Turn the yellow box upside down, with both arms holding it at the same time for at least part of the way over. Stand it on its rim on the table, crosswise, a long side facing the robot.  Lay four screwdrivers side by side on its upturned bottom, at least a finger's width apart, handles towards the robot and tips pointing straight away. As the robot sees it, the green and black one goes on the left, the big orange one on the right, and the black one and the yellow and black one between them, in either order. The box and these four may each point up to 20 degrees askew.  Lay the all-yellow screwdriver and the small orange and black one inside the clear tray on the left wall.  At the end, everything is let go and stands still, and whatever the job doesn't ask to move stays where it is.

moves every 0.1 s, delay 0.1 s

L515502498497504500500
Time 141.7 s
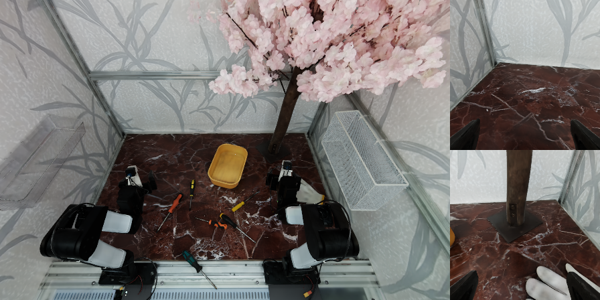C550 R569699380518528594598498482094 L405695378481512597598501519095

L529504495493508500500
L541505492491512500493
L543505491490513500493
L542509490488512500492
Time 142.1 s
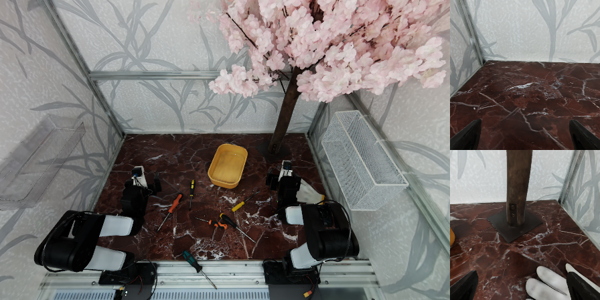C550 R569699380518528594598498482094 L417695375493517598600502507089

L542512491486511501495
L542509491487511501494
L541508491487511501500
L540508490487510502494
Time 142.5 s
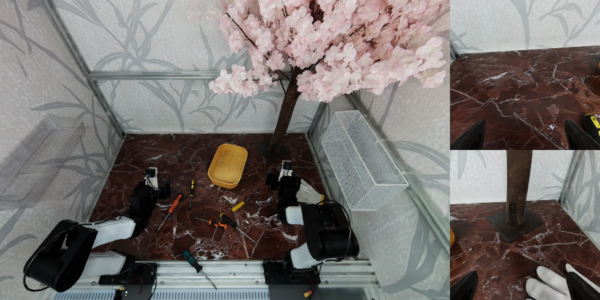C550 R569699380518528594598498482094 L432698372507530595600503491081

L540507490488510502500
L540506490488510502494
L539506490488510502500
L540506491489511503494
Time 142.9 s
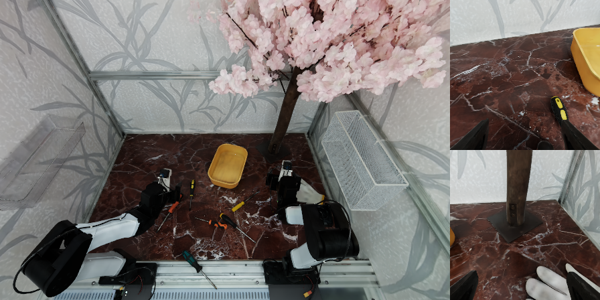C550 R569699380518528594598498482094 L446700368519541589597504477074

L541507491488511503500
L542510490487511504494
L543509489487512504500
L544509488488512504494
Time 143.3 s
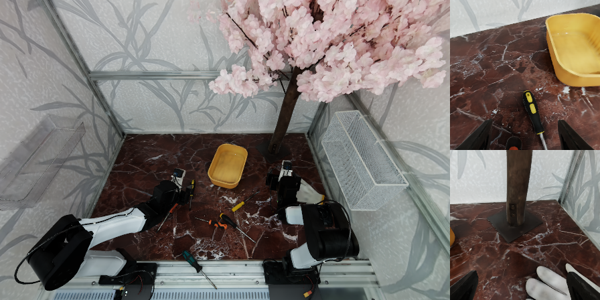C550 R569699380518528594598498482094 L460702365529550581593505464067

L544509488488512504495
L544510487488512504494
L543509488488512504500
L543508488488512505494
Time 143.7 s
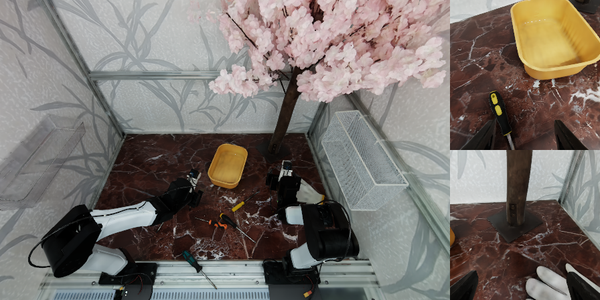C550 R569699380518528594598498482094 L474704361537560571587504451060

L543508487488512506495
L544508486488512506494
L543510485488512506500
L542511485487512507494
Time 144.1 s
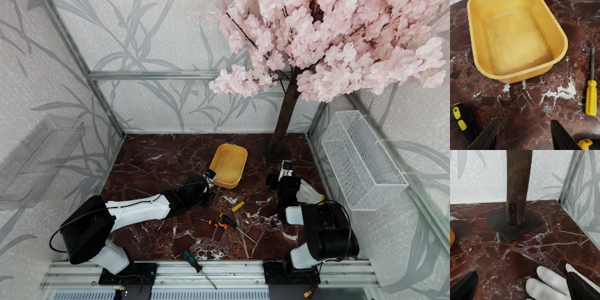C550 R569699380518528594598498482094 L489705358543568559580503440053

L542511485487513508500
L541510485488513508494
L538510484489512508500
L525509486491509507500
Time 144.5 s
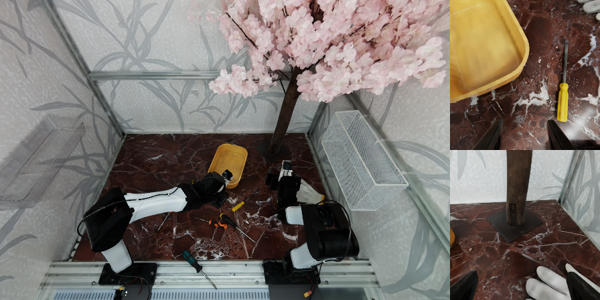C550 R569699380518528594598498482094 L501707356545575548573501432047

L521509487492509507500
L518509489493508507500
L520508491494508506500
L518507490495507506500
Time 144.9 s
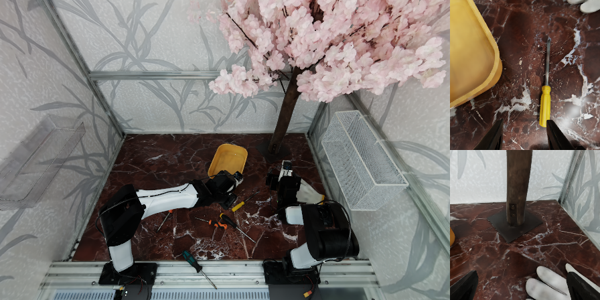C550 R569699380518528594598498482094 L510708353544581539567499426046

L511506491496506505500
L509505492496505504493
L508505493496505504493
L509505494497505504500
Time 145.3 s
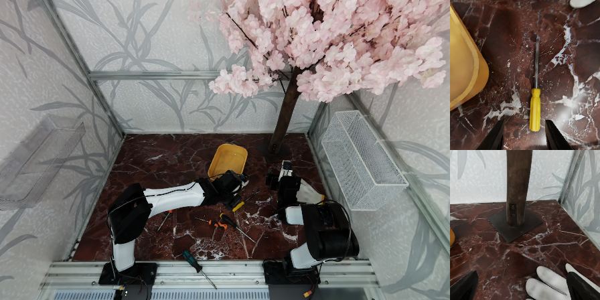C550 R569699380518528594598498482094 L513709351544583535564499424041

L510505494497505504500
L510505493497505504500
L510505493497504504500
L507504494497504503500
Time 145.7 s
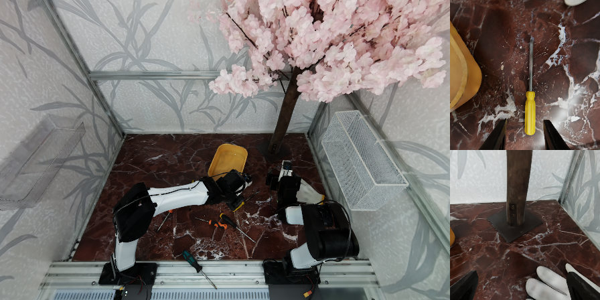C550 R569699380518528594598498482094 L516709351543584533562499422039

L503504495498503502500
L501504496498502502500
L501504497
L501503497
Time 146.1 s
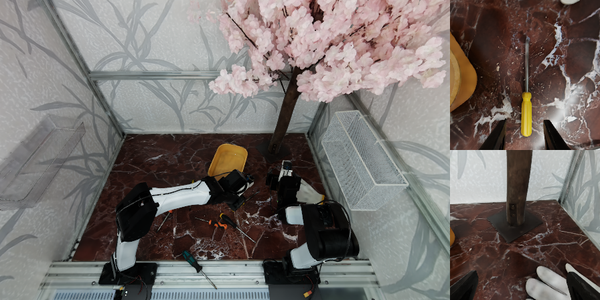C550 R569699380518528594598498482094 L516709350543585531561498421039

L501503497
L502503498
L502502498
hold
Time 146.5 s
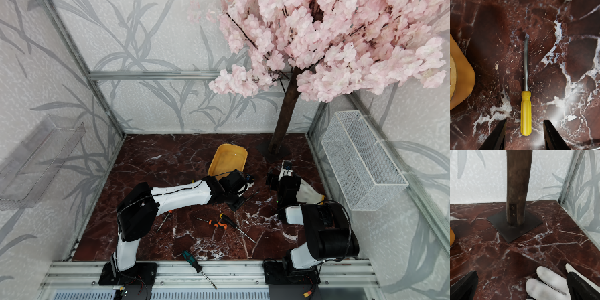C550 R569699380518528594598498482094 L517710350542586530561498421039

hold
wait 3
L500512501
L500522501
L500528501
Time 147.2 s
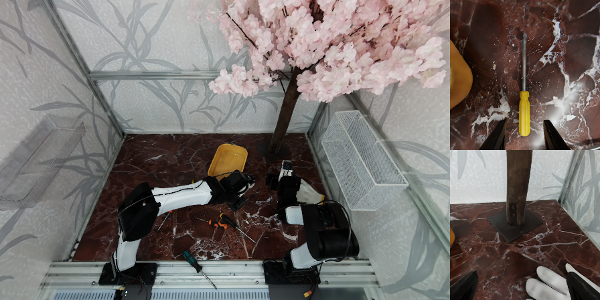C550 R569699380518528594598498482094 L517711349542586529560498420039

L499531499
L499526500
L501519501
L501515501
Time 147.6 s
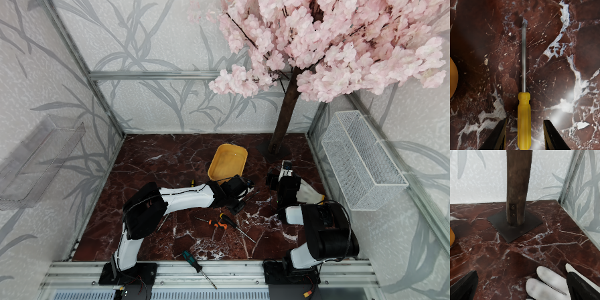C550 R569699380518528594598498482094 L517719349540587528560498420039

L501513501
L499511500
L499512500
L498513499
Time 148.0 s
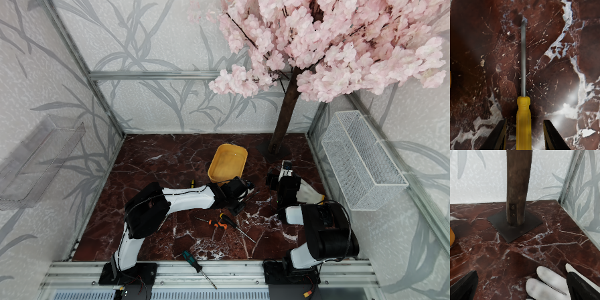C550 R569699380518528594598498482094 L517722349542586529560498420039

L498515499
L497514499
L498511499
L498508499
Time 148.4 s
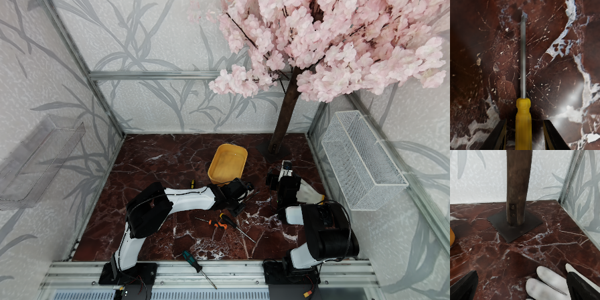C550 R569699380518528594598498482094 L517724349542586529560498420039

L498506499
L497506499
L497507498
L497505499
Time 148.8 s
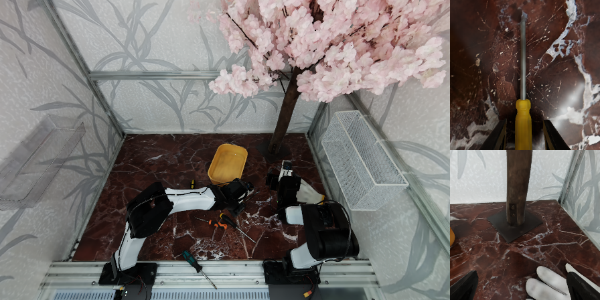C550 R569699380518528594598498482094 L517725349542586529560498420039

L499503500
hold
hold
hold
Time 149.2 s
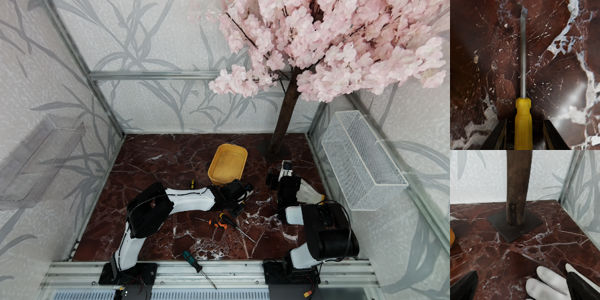C550 R569699380518528594598498482094 L517725349542586529560498420039

hold
hold
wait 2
L499500500500500500460
L499500500500500500460
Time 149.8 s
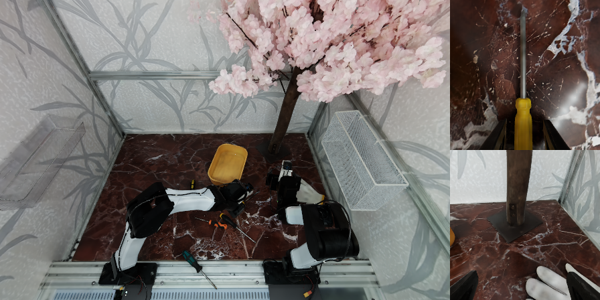C550 R569699380518528594598498482094 L517726349542586529560498420017

L499500500500500500483
L499500500500500500484
L499500500500500500484
L499500500500500500484
R496488503497499502500 L498477500
R491476506495498503500 L498455500500499501490
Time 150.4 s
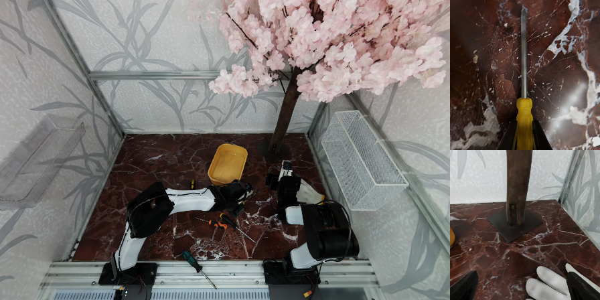C550 R569700380518529594598498482094 L517726349542586530560498420016

R485474510492498505493 L491442500501497500490
R479480512490497507493 L486432501502496499490
R478500509484497508500 L483431502504495497490
R478513506480497508494 L476438504504492497490
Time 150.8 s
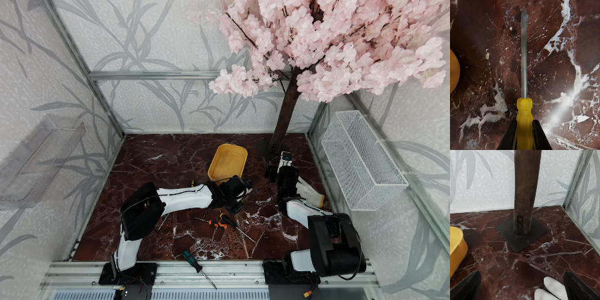C550 R564690384514534593599502484088 L514714348540587529560499420016

R477514506480498508494 L470446503505490497490
R476514507481498508500 L465452504505489498490
R476516506480498508493 L459457504505488499490
R476515506480499508493 L458460505505487499490
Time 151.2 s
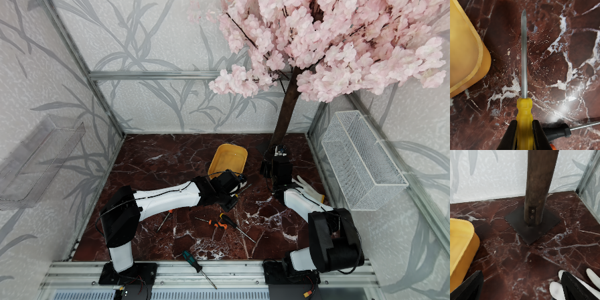C550 R557692387509550586599507486080 L506701347539585535566501425016

R476513506481499508500 L457462504505487499490
R475512506481500508494 L456462504505487499490
R476512505480500508494 L455461504505487499490
R476512505480500507500 L455462504505487499490
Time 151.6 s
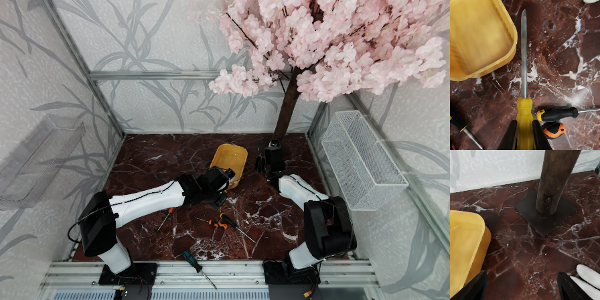C550 R550694391504564577598512485071 L494693347535584541573503432016

R476512504480501507494 L454463503505486499490
R475513503480501506494 L454465502505486500490
R476513502480502506500 L453466502505486500490
R476513501479502505493 L453466501505487500490
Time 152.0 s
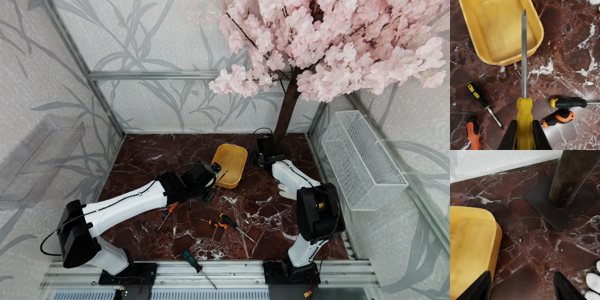C550 R542695396500575566597515483066 L482684348530582548580505440016

R477512501479502504493 L452466501505487501490
R477512500479502504500 L452467500505487501490
R478512498479503503494 L452467500505487501490
R479513497479503502494 L452466500505486501490
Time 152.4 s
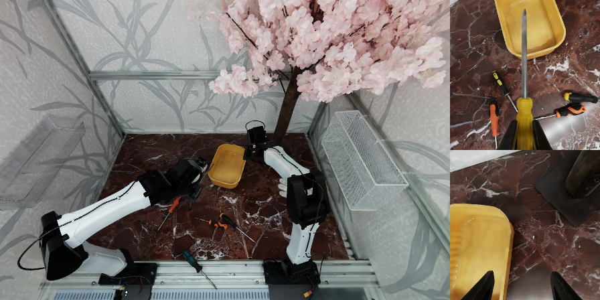C550 R535696400498585553596517478057 L470677348524581553585508449016

R479513496479504502500 L453465499505487501490
R481513494480503501500 L453463499506487501490
R484513492480503501500 L453459500506487500490
R486512490481503500500 L453458500507487500490
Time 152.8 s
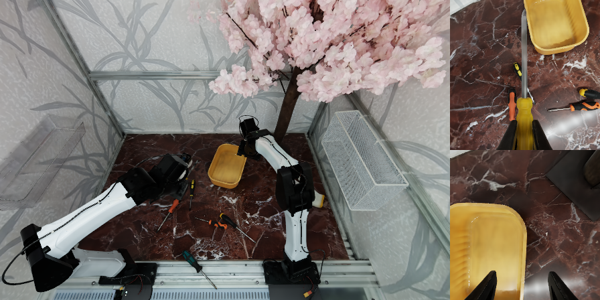C550 R528697403497591541595515473054 L457670348516580557590511459016

R491510489485503499500 L453459499507487501490
R495509486488502499500 L453461497506488501490
R499508485491501499500 L453462497506488502490
R500506489493500499500 L453462497506488502490
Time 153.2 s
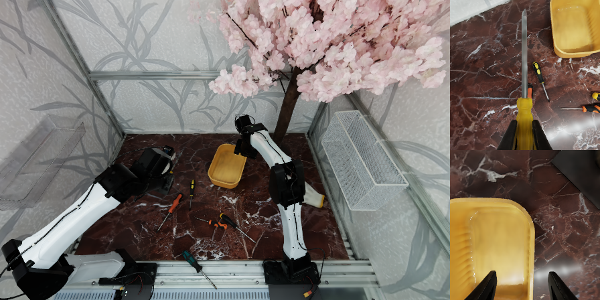C550 R526699402497595532594513470054 L444661349508578562595513471016

R499505493495500499500 L453462495506489503490
R499504494496500499500 L453462494506489503490
R499504496 L453462494506490503490
R499504496 L454463493506490504490
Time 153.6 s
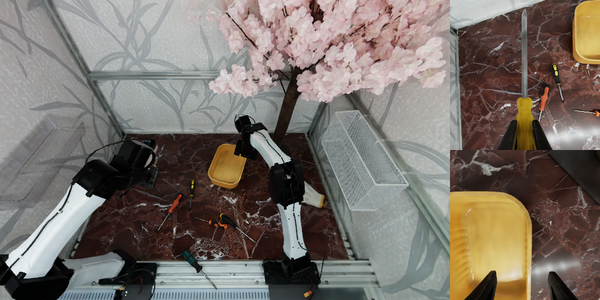C550 R526699401498596529594511469054 L432653350499576564597515483016

R499502499 L455464492505490504490
L456464492505490504490
L455464492505490504490
L457466492504491504490
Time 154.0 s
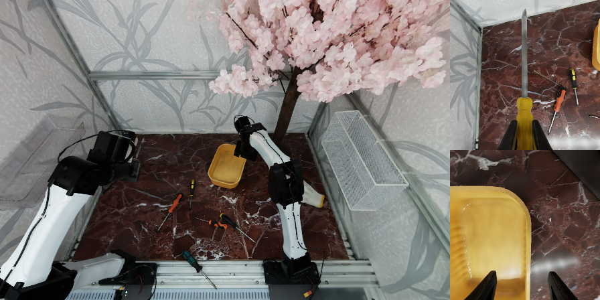C550 R526700400498596528594511469054 L420645350491574566598518494016

L459468492503492504490
L461469493502492504490
L463470493502493503490
L463470492502493503490
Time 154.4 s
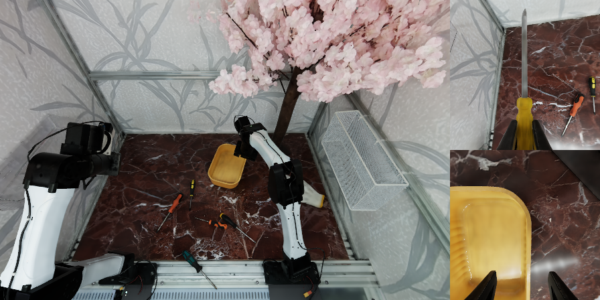C550 R526700400498596528594511469054 L406636349480572566597522506016

L463471492502493503490
L465471492502494504490
L465474491502495504490
L463477490501495504490
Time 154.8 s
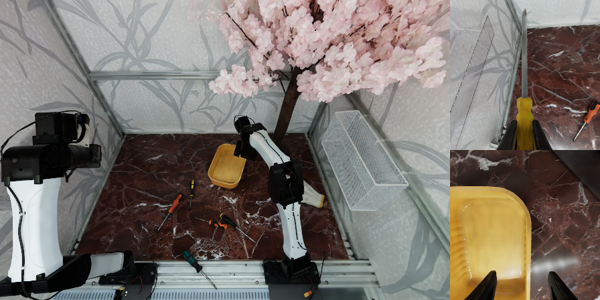C550 R526700400498596528594511469054 L393628349470570565595525517016

L462479489501496503490
L462484489500498503490
L463490489499501503490
L465494489499503503490
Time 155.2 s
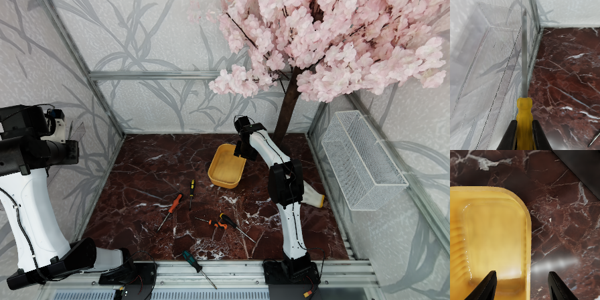C550 R526700400498596528594511469054 L376624346461571559592528527016

L465495491499505503490
L466494492500506503490
L465493494500506503490
L466494494500506503490
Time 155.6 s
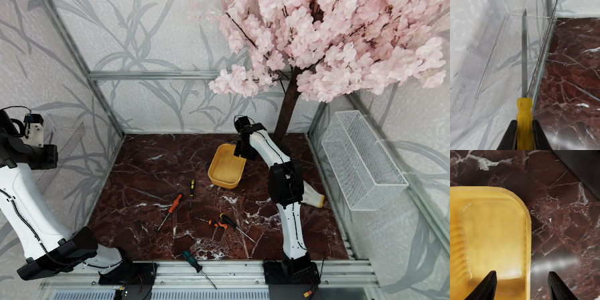C550 R526700400498596528594511469054 L361626342460573555592529527016

L465494494500506503490
L466496493500506503490
L473507494498506500490
L482517495497506498490
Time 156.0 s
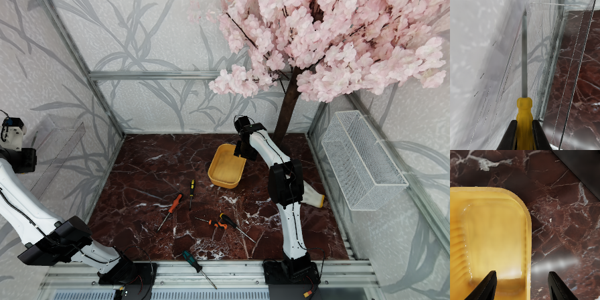C550 R526700400498596528594511469054 L347628340461575553592530525016

L489521497497506497490
L492516499498504498490
L494509501500503500490
L497506502501503500490
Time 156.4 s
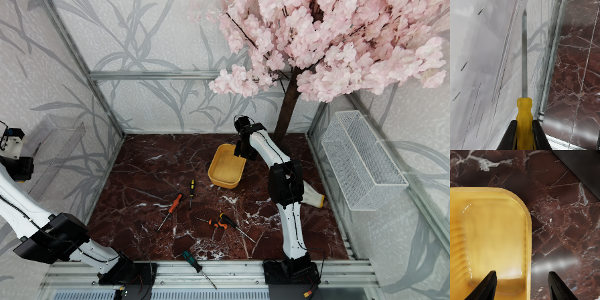C550 R526700400498596528594511469054 L345637338467581548594526521016

L498507502501502499490
L499504501
L500501501502501501490
L500499501503501501490
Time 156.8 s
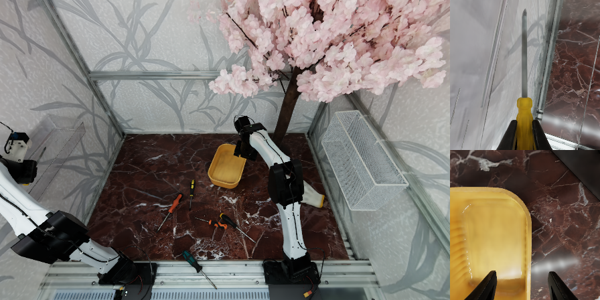C550 R526700400498596528594511469054 L344643338472585545596522518016

L501495500503500502490
L501495500503500502490
L502494500503500502490
L502494500503500502490
